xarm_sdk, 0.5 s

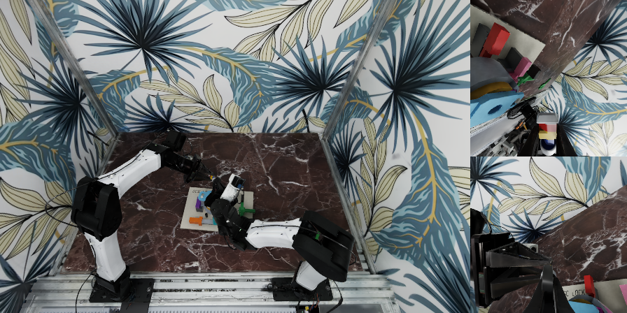R 311 -11 190, 96 22 -15, 8 -78 -63, 9. L 353 16 174, -9 -84 -54, 57 -48 66, 17. Camera -113 -65 890, 62 -1 -79, -1 -100 1
right.set_servo_cartesian([310.8, -10.9, 190.3, -103.9, -49.9, -66.3])
right.set_gripper_position(81)
left.set_servo_cartesian([353.4, 16.1, 173.8, 129.0, 31.6, 17.1])
left.set_gripper_position(155)

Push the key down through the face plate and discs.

right.set_servo_cartesian([313.0, -9.2, 194.5, -103.5, -49.5, -66.9])
right.set_gripper_position(0)
left.set_servo_cartesian([352.9, 19.3, 174.4, 129.3, 32.5, 17.7])
left.set_gripper_position(301)
